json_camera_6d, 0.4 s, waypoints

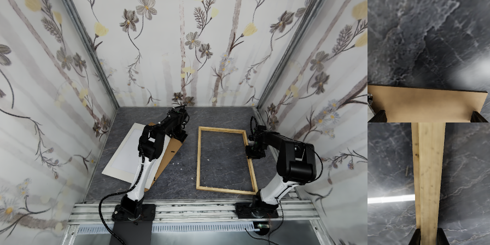R 416 219 938, -1 62 79, 100 8 -5, 13. L -46 116 1026, -2 63 78, 88 38 -29, 83. Camera 880, 1 -64 -77
{"right": {"position": [0.416, 0.219, 0.938], "rotation": [0.093, -0.782, 0.617, 0.996, 0.079, -0.050], "gripper": 0.013}, "left": {"position": [-0.046, 0.116, 1.026], "rotation": [0.472, -0.679, 0.562, 0.881, 0.376, -0.286], "gripper": 0.083}}

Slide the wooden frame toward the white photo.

{"right": {"position": [0.415, 0.220, 0.936], "rotation": [0.067, -0.777, 0.626, 0.998, 0.059, -0.033], "gripper": 0.000}, "left": {"position": [-0.047, 0.118, 1.027], "rotation": [0.472, -0.671, 0.572, 0.882, 0.377, -0.284], "gripper": 0.083}}
